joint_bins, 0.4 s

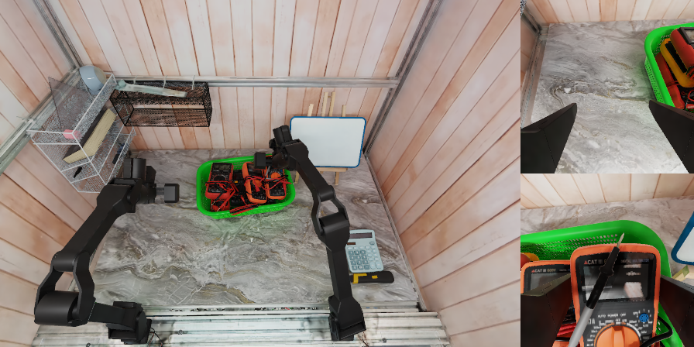R joints 17 132 122 -47 -5 16, 550 -119 132, 50 25 -83, 12 -97 -23, 76. L joints -4 84 69 -38 -3 -3, 388 287 184, 61 1 -80, 0 -100 -1, 85. Camera -116 -59 907, 63 -1 -78, -1 -100 0

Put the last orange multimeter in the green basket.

127 131 129 129 126 126 107 128 128 128 128 128 128 254
